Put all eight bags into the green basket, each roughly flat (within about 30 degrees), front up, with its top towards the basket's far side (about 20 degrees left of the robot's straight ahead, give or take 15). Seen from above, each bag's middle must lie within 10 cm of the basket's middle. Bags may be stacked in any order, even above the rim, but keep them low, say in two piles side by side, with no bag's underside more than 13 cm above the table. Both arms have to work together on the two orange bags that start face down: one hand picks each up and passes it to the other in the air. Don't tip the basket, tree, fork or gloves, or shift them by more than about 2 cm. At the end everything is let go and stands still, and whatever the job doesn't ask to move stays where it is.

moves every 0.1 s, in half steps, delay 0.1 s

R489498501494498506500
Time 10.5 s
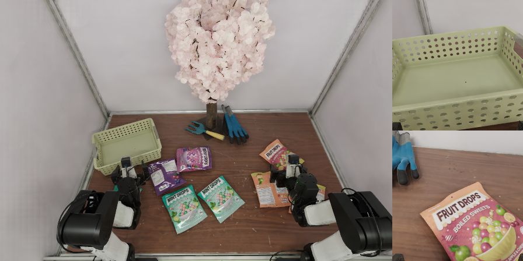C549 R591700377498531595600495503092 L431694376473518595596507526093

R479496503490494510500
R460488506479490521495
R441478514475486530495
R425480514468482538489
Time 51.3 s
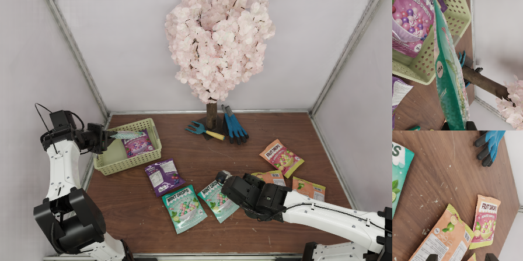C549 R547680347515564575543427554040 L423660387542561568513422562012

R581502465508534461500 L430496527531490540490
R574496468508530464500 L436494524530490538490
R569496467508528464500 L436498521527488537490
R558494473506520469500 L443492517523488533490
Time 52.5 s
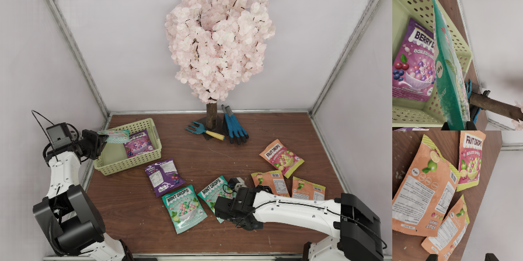C549 R562684338553554566540416536040 L411669391529555578526417549012

R526484490502500474500 L465482510514490522490
R523482492501498477500 L466480509512490521490
R521482493499496478500 L468480508511490519490
R519482494499496478500 L467480507511490519490
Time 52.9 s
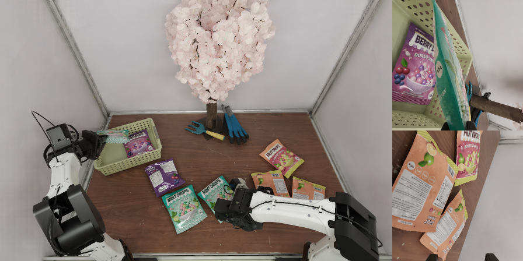C549 R564684337556552564540415535040 L410669391528554579527416548012

R520482496499494478500 L467480507511490519490
R519484497498496480500 L472480506510492518490
R516488496499496485500 L480482504507494512490
R511492496498498488500 L490486503507496508490
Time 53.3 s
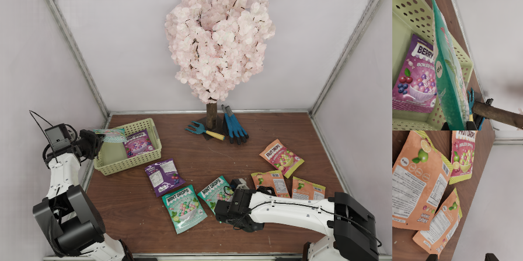C549 R565682337557549565535413535040 L407668392522554581530417547012

R508498498498498492500 L496490502
R506500499 L500496500
R504502498
R504502498 L502504499
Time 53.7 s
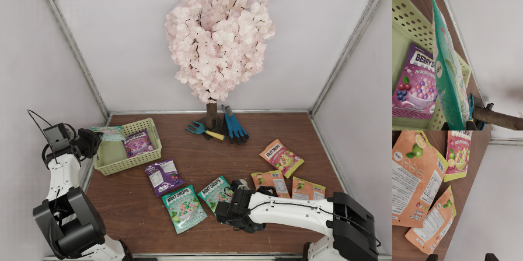C549 R566681337559547566531412535040 L406666392519552583532417545012

R504504498 L502504499
R504504498 L502504499
hold
hold
hold
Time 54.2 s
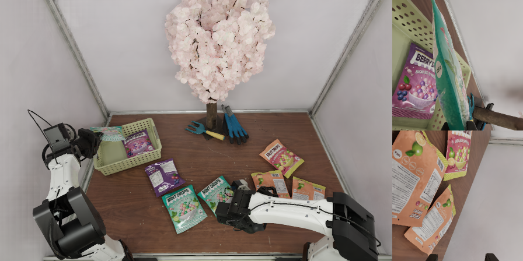C549 R566682337559547566530412536040 L406667392519552583532417545012

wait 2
R496512497 L500512500503498494490
R493524495 L500520500508496489490
R488546491 L500540500513494486490
R483564486 L500544504517494486490
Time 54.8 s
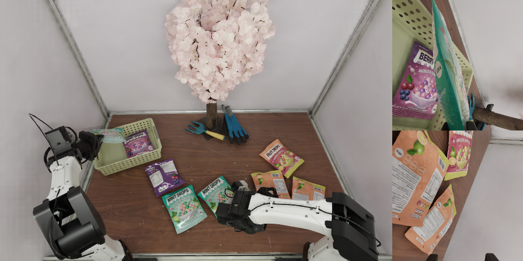C549 R566683336559547566529412536040 L406671391519552583529416546012

R481580486 L500544512518496492490
R480584484501504506500 L499538519517500498490
R479586482501506511500 L495542523514502501490
R478586480501506511500 L496556523510502501490
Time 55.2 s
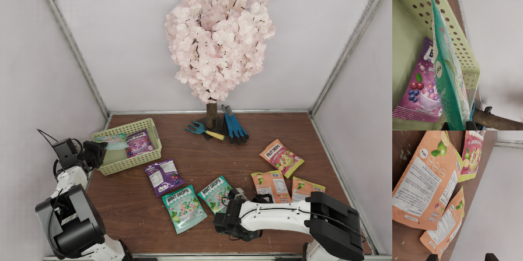C549 R565693334559545567526411537040 L406680391519547586523412543012

R481586483501506511500 L499562519507502501490
R482586485501506511500 L501558515
R491584491501508511500 L501536515505502502519
R493582495501506511500 L501520513505502502519
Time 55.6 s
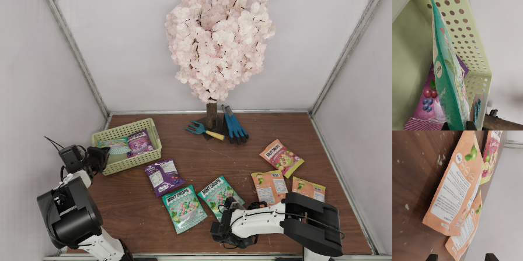C549 R563705332559545567526411537040 L406690391519546587522412542014

R501564502500506509500 L500510509496502505518
R507546508500506509500 L503514501484502504505
R515528519499506507500 L503522494464502506500
R524518530498504505500 L499522489451500511500
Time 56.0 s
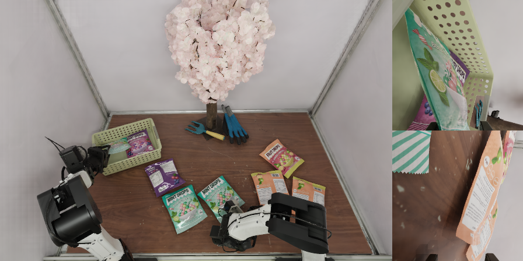C549 R563713333558546567529411536040 L405691392519548586523413544034

R527510537 L499522485443500513500
R525506541 L503534473436500512500
R521506543 L507548462429500512500
R520506544 L508558457423500510500
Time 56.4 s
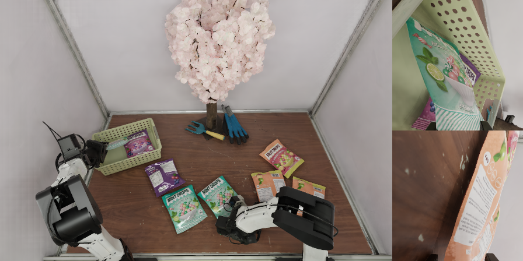C549 R569714337560546565529411536040 L404687393514562577529423557034

R517506543 L508566452421500509500
R514506542 L507564446421500509500
R507504533 L508560443427500508500
R500504525 L509552445433500507500
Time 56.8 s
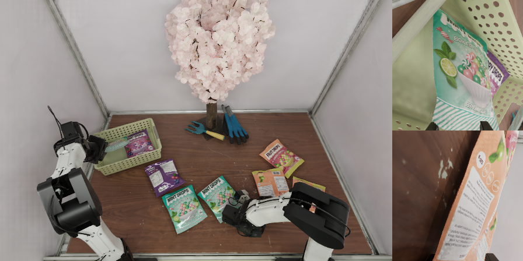C549 R574714343560546565529411536039 L403690391510582557532443576034

R493500516503498505466 L508530443448500506500
R492496511503500505466 L506508440459500504500
R495490507503500505478 L505482434469500501500
R493500499496504514493 L502458433475502500500
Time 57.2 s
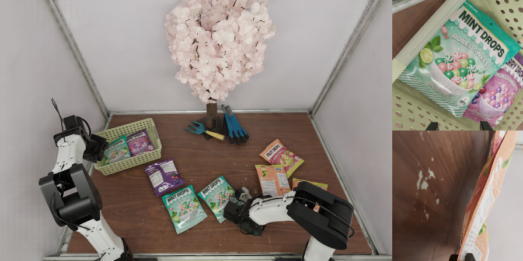C549 R574711346560541569523409534006 L403690388507590543533457584034

R492508498494506517500 L502446437479502500500
R494504497493508516500 L500454445482502501500
R494500497493508516500 L503472452484502500500
R494478497493508516496 L507496459481502499500
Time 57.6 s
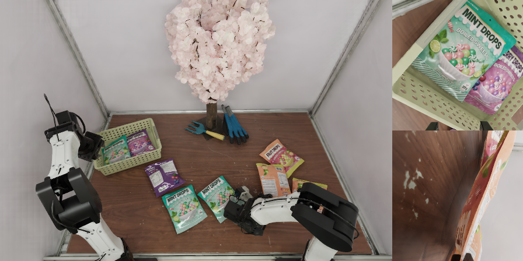C549 R574709346559541570523409534005 L402681384507591541534459585034

R494456497493508516496 L508506466483502498500
R493462499494506515496 L507506471486502499500
R494454501499506510496 L504504475487500501500
R498454501500504504496 L504504475487500501500
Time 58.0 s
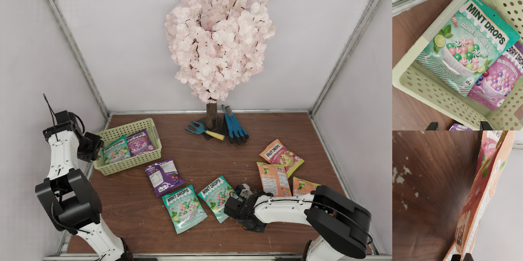C549 R573704345558547567529412537004 L403681382508592539534461586034

R499450503 L504504475487500501500
R496448505503504505496 L504502477489500501500
R496454505503504505496 L503502485491500500500
R497460506503504505496 L501502490
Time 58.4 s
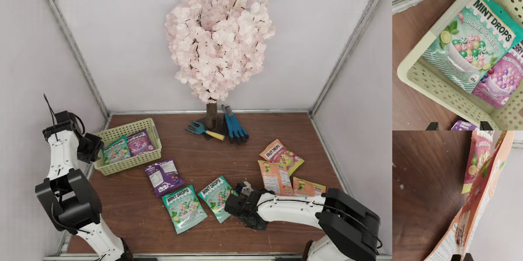C549 R573698345558547566528412538004 L403681379508593535534465587034

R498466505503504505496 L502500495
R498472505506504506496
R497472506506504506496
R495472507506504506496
